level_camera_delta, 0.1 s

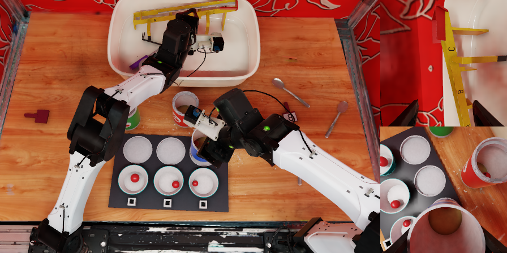R 67 741 260, -45 87 22, 46 1 89, 76. L 28 730 635, 28 25 93, -2 97 -26, 64. Camera 860, 3 93 37, 100 -3 0

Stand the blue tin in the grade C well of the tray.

R501520501500500499460 L500500500500500500501
